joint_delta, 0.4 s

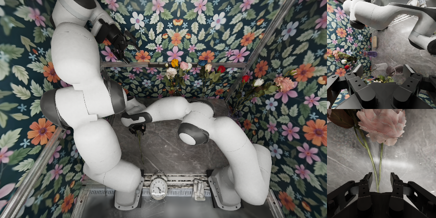R joints 55 51 4 -79 10 114 -4, 316 278 48, -33 -10 -94, 19 -98 4, 40. L joints -19 14 40 -67 -50 50 142, 492 240 604, -31 -64 -70, 0 74 -68, 85. Camera -91 84 916, 61 0 -79, 0 -100 0

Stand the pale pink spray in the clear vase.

R497516509498506532487501
